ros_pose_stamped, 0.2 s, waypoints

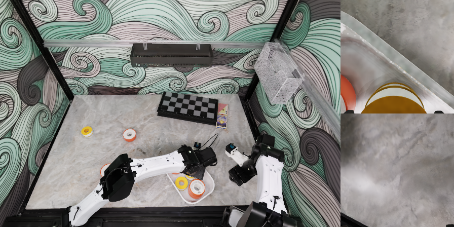R 189 -359 117, 19 13 -97, 56 -83 0, 79. L 233 -170 46, 31 -12 -94, -33 -95 2, 68. Camera -131 -65 888, 64 0 -77, 0 -100 1
right_pose: {position: {x: 0.1887, y: -0.3591, z: 0.1173}, orientation: {x: -0.950, y: -0.291, z: -0.110, w: 0.032}}
right_gripper: {position: 0.0791}
left_pose: {position: {x: 0.2332, y: -0.1700, z: 0.0457}, orientation: {x: 0.972, y: -0.162, z: 0.167, w: 0.036}}
left_gripper: {position: 0.0678}

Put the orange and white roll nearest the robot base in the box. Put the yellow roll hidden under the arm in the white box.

right_pose: {position: {x: 0.1888, y: -0.3589, z: 0.1174}, orientation: {x: -0.950, y: -0.291, z: -0.108, w: 0.033}}
right_gripper: {position: 0.0799}
left_pose: {position: {x: 0.2298, y: -0.1671, z: 0.0438}, orientation: {x: 0.972, y: -0.165, z: 0.165, w: 0.026}}
left_gripper: {position: 0.0666}
